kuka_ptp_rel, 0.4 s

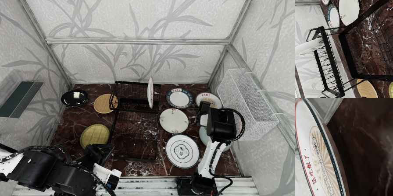R joints -13 119 53 28 18 104, 464 -467 22, 66 -47 -58, -46 35 -81, 5. L joints -103 56 77 -76 -47 43, 77 91 340, 63 -54 -55, -42 36 -83, 33. Camera -114 -41 887, 63 -2 -78, -1 -100 1

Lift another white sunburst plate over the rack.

R: PTP_REL {A1 -0.02, A2 0.01, A3 0.06, A4 -0.09, A5 -0.02, A6 -0.06}
R: GRIP(0.0)
L: GRIP(33.7)
